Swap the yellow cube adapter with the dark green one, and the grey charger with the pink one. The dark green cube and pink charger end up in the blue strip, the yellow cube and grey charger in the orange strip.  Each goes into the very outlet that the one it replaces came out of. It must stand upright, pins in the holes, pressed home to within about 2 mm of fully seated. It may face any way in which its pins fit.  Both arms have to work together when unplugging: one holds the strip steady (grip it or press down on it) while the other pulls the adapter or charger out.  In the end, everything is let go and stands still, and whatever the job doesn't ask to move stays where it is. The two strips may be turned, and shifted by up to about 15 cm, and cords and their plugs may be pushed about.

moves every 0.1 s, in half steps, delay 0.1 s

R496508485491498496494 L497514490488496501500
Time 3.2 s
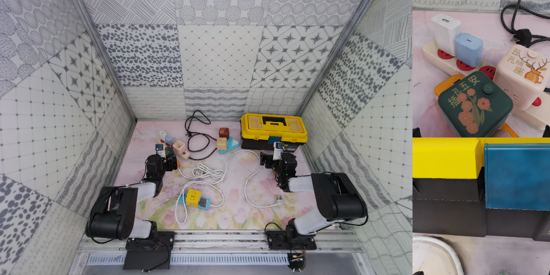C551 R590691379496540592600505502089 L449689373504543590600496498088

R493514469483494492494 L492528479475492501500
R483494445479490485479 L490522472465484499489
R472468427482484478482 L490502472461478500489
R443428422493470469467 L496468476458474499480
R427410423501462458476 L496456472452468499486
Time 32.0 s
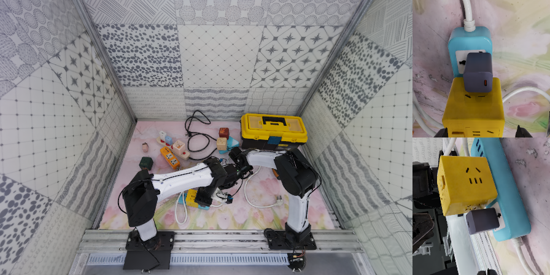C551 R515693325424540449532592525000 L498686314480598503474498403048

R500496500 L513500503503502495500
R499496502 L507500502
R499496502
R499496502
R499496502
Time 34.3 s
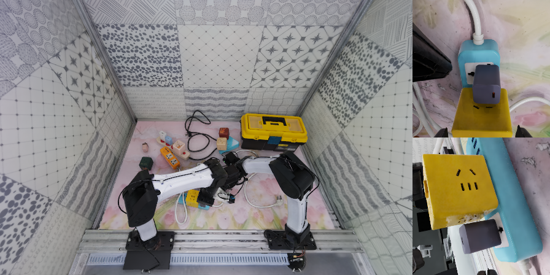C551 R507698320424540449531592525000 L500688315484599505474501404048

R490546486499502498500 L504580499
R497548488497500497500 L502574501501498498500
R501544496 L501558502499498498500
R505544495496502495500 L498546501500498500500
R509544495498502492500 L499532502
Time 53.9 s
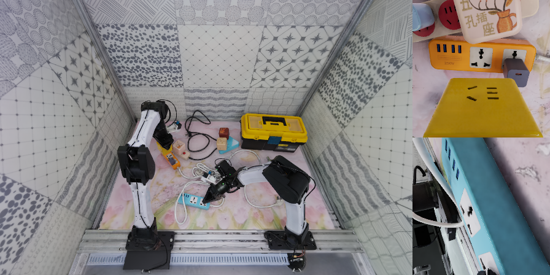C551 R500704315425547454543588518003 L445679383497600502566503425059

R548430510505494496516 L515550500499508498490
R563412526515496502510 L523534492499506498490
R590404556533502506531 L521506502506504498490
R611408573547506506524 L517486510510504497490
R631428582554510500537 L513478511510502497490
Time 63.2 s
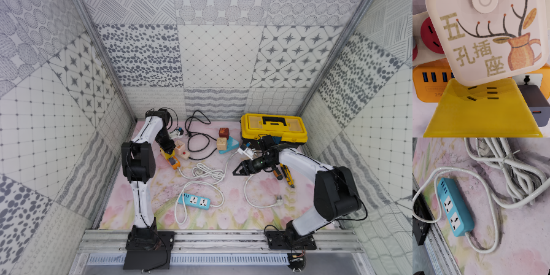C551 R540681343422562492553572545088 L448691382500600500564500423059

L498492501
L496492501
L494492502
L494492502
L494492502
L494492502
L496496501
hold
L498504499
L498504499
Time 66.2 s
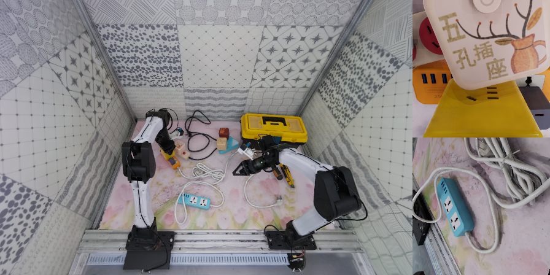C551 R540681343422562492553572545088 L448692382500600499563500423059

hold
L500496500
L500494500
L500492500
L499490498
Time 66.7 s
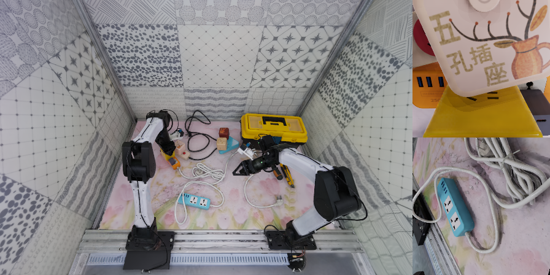C551 R540681343422562492553572545088 L448694382500600499563499423059

L499490498
L499490498
L500492500
L499494498
hold
hold
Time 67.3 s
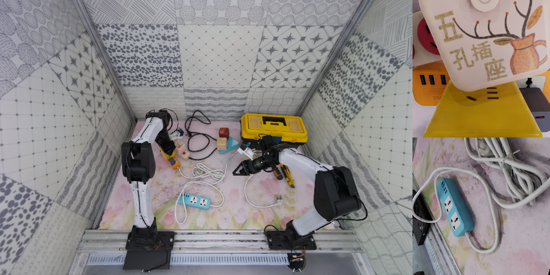C551 R540681343422562492553572545088 L448692382500600500563500423059

hold
L501504498
L500510500
L500514500
L501518502
L501520502
L500522500
L500520500499500498490
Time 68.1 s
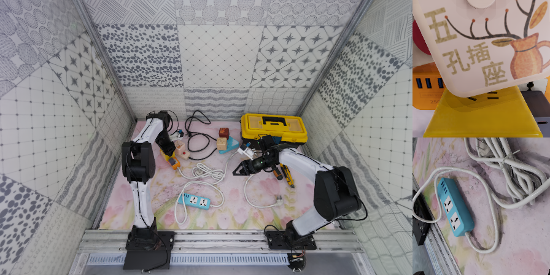C551 R540681343422562492553572545088 L448695381500600500563500423059

L502518499
L502520499498500499490
L502524499
L502528499
L501534498
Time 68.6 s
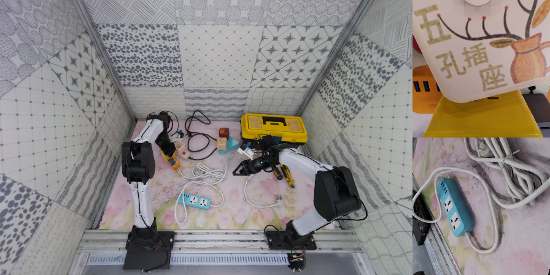C551 R540681343422562492553572545088 L448696381500600500563500422059

L501538498
L501542498494500500490
L501546496491500498490
L501550496491500498490
L501556496489500499490
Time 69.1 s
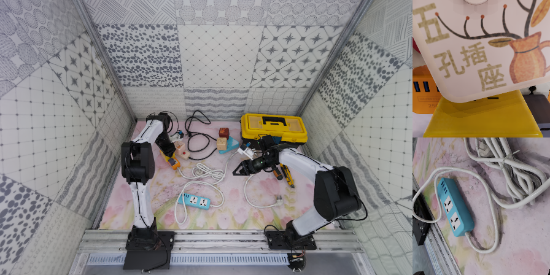C551 R540681343422562492553572545088 L448696381500600501563501422059

L500560494489500499490
L500556494489500499490
L501552496489500499490
L501550496489498499490
L501550496489498499490
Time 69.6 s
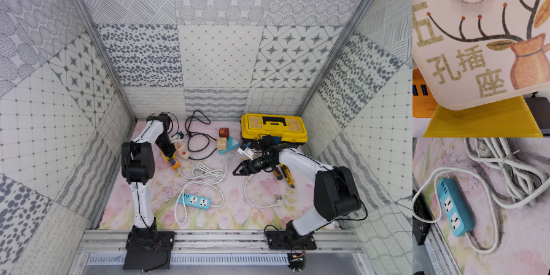C551 R540681343422562492553572545088 L448697381500600501563501422059

L501550496489498499490
L501550496489498499490
L501548496489498499490
L500548494489498499490
L501524496489498499514
L500500500489498499508
L500496500489498499517
L501492502494498500508
L499494498496498499513
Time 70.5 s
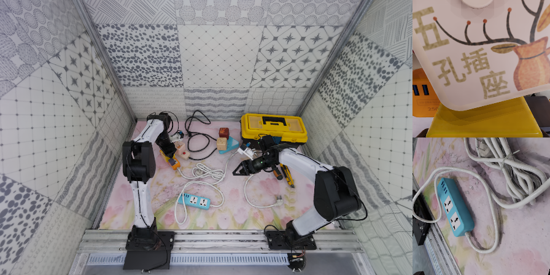C551 R540681343422562492553572545088 L448696381499600499563500422076

L501496496494498500508
L505482495495498495500
L507468496494498493500
L506442515512492482500
L501418533530486473500
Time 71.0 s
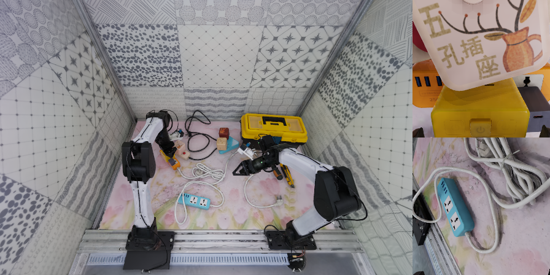C551 R540681343422562492553572545088 L448691381501600499563498422083

L477426523552472457500
L457432516573462447500
L435448491584454442500
L428452501594452441500
L425456500604452447500
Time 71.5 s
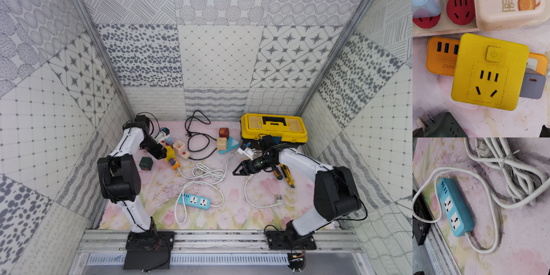C551 R540681343422562492553572545088 L437686371523592532581500442083

L420450497610454453500
L423446492608456464500
L421436493607460475500
L432438494598466486500
L437442490588470495500
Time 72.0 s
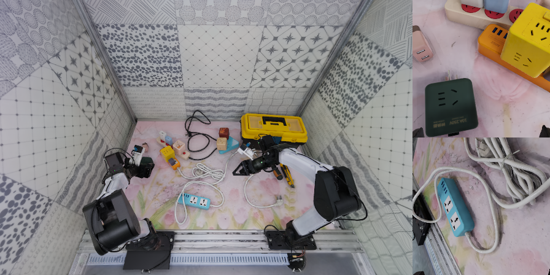C551 R540681343422562492553572545088 L421690358519558579597500477083

L452456499571478501500
L461468502555484505500
L478486517539494506500
L487506522524498504500
L496512522515502502500
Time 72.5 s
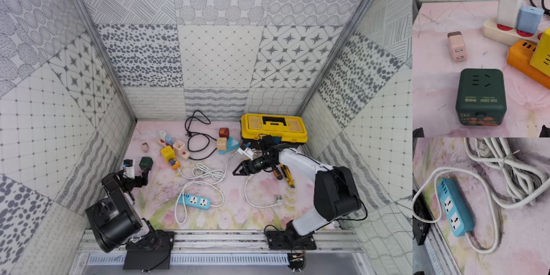C551 R540681343422562492553572545088 L416696355509540591600499491083

L501512518511504501500
L502498514511504503500
L502488514511504503500
L503480512511504503500
L503482512511504503500
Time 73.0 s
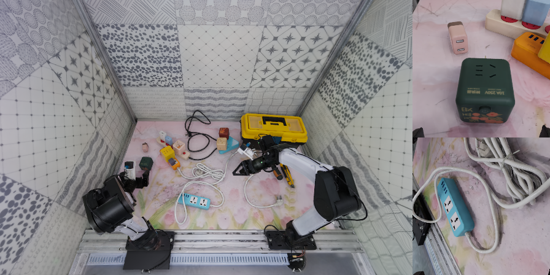C551 R540681343422562492553572545088 L415699356509539592600499491083

L505484511509504502500
L505484509509504502500
L504488507507504502500
L502492506
L501496504
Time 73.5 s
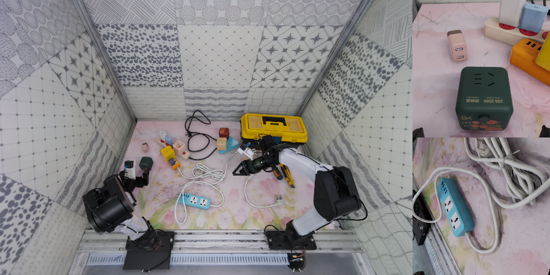C551 R540681343422562492553572545088 L415697357510536593599500489083

hold
hold
hold
hold
L494498516505496503500
L490496530508494506500
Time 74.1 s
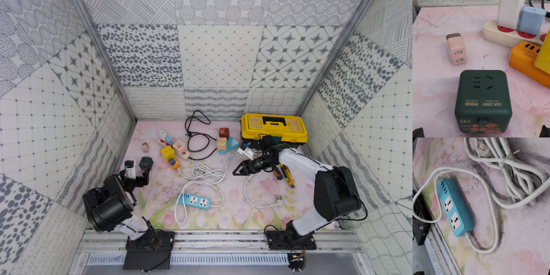C551 R540681343422562492553572545088 L416697358511535593599500488083

L492514548507496504500
L490524561508494506500
L490530561505494505500
L490526553505494505500
L486516539505494505500
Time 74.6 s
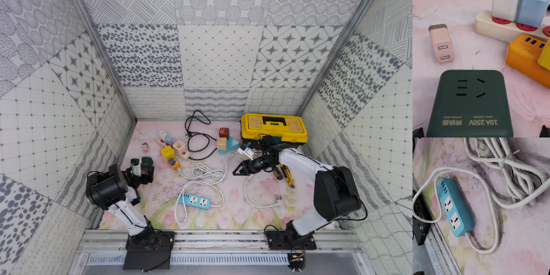C551 R540681343422562492553572545088 L419706366514537592599498486083

L486514531504494505500
L487506520502494506500
L487500512502494506500
L486496508503494503500
L485496506503494503500
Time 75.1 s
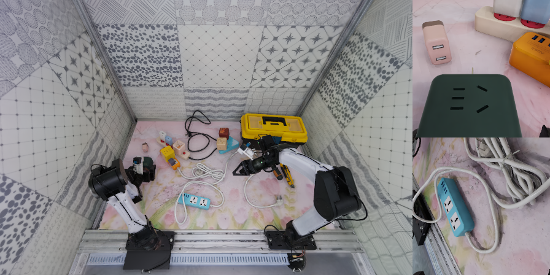C551 R540681343422562492553572545088 L419708369513536592599499486083

L487498506
L487498506
L489500505501496502460
L490500503501498502460
L494500502498498501460
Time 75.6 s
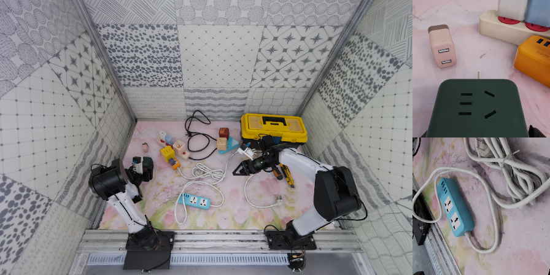C551 R540681343422562492553572545088 L418707370511535593599500488057

L498502499498500501460
L500502500498500501460
L499502498498500501460
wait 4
L505506488490500494490
L511510478481500491490
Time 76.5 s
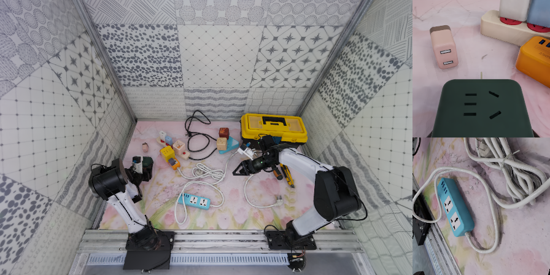C551 R540681343422562492553572545088 L418707370511536593599500488057

L513492465476500488490
L517476456472500489490
L526464443467498494490
L534464437462498498490
L552484424448498500490
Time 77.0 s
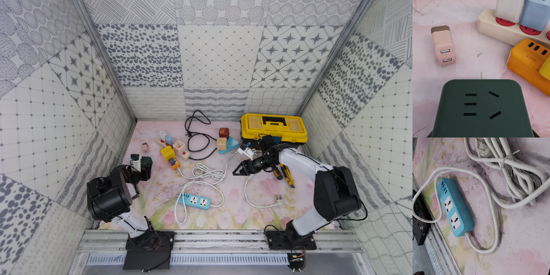C551 R540681343422562492553572545088 L419697364510546588600497491057

L566502415438500500490
L575504409430498503490
L571498404427496506490
L577488394421492507490
L579478387418488510490
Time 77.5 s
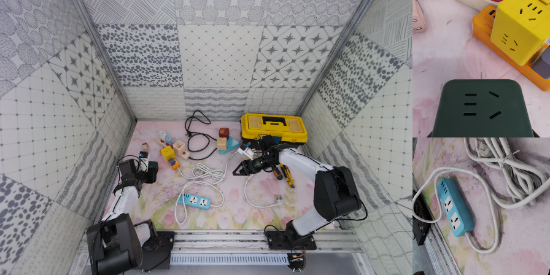C551 R540681343422562492553572545088 L437690349509577563599499487057

L591468379414488511490
L597460376411488514490
L602464374407488517490
L606470373404488520490
L608478373404488522490
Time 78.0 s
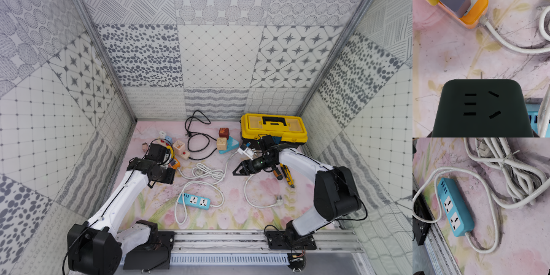C551 R540681343422562492553572545088 L465680332505598517598498478057

L611476374404488522490
L614486396416492519490
L620494415426496516490
L579530441447496512490
L539556462467496509490
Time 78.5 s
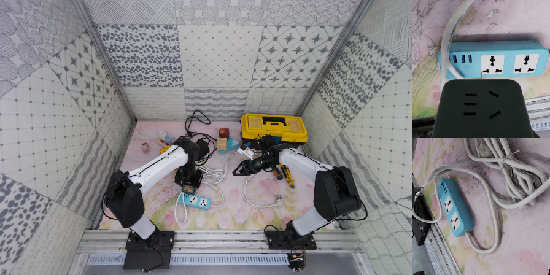C551 R540681343422562492553572545088 L489680321496597478596498474057

L495556468478492510490
L483546476484494511490
L487530483488494508490
L492518486491494505490
L492510488491494505490
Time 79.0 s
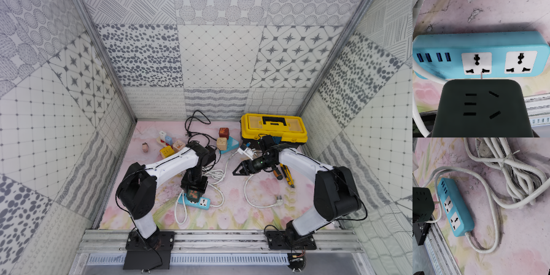C551 R540681343422562492553572545088 L489687318493596472597499474057

L492508486491494505490
L490508486489494507490
L490508486489494505490
L490506486491496507490
L492504486493496504490
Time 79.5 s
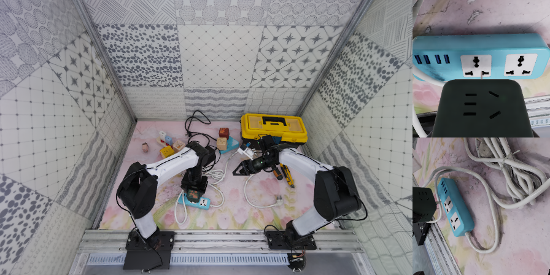C551 R540681343422562492553572545088 L488688318493595470597499476057

L495500489495498504490
L495498491
L496498495
L497498497
hold
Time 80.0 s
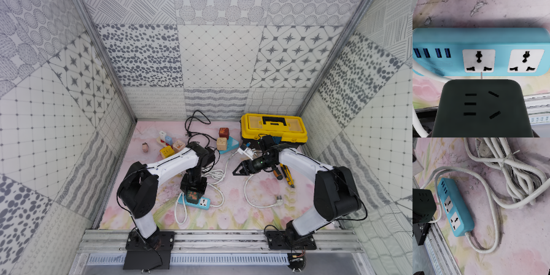C551 R540681343422562492553572545088 L488688317492594468597500477057

hold
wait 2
L498506501498500501490
L496510501
L496516501496500499490
L496518501496500499490
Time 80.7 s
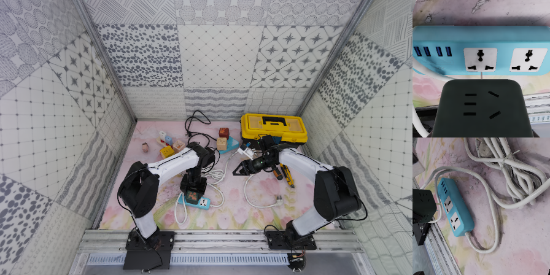C551 R540681343422562492553572545088 L487688316491594466597501478057

L499520502
L501520504
L504518507
L505516509
L505514511
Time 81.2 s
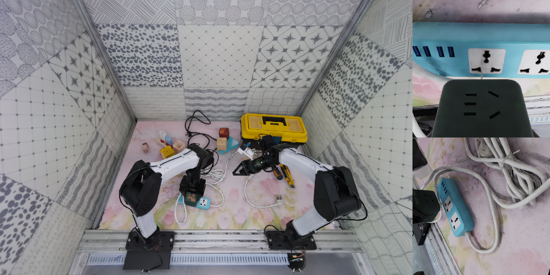C551 R540681343422562492553572545088 L486691315490593464598502478057

L505516509
L507512509
L506510507
L507506509
L504506507
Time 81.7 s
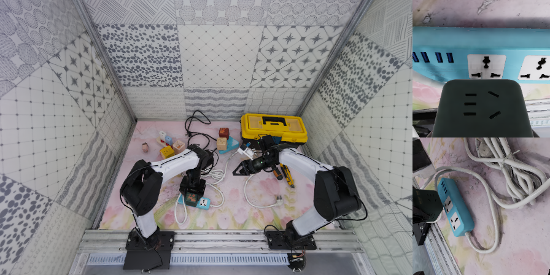C551 R540681343422562492553572545088 L486692316491593464598502479057

L504506507
L504506507
L504504507
L504502505
hold
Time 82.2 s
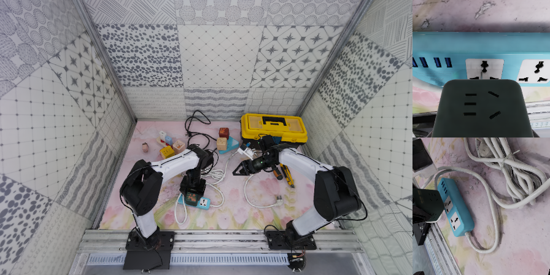C551 R540681343422562492553572545088 L486693316492593465597500478057

hold
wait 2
L500504500
L500510500
L500514500
L500516500
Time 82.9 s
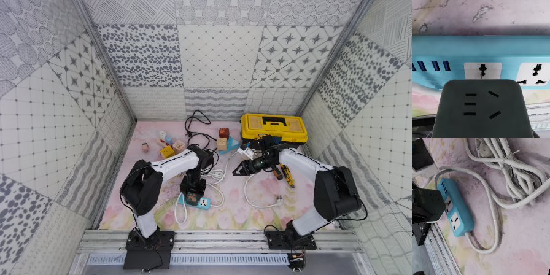C551 R540681343422562492553572545088 L487694316492593465597500478057

L501516502
L500516500
L500516500
L500514500
L500514500
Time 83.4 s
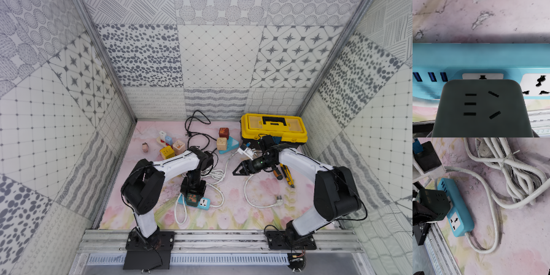C551 R540681343422562492553572545088 L487697316492593465597500478057

L500518500
L500522500
L500524500
L500528500
L500528500
